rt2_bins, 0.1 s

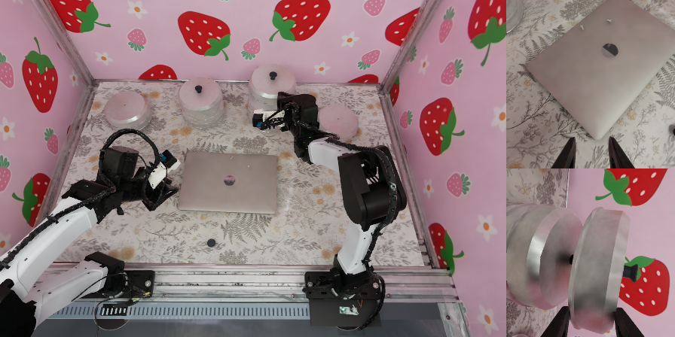R 516 -147 171, 92 27 -29, 28 9 96, 42. L 234 167 129, 44 -50 -75, -75 -67 1, 31. Camera -144 -49 891, 50 -1 -87, 0 -100 2

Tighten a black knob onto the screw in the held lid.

0 129 128 128 129 124 128 179 128 128 128 128 128 128 173
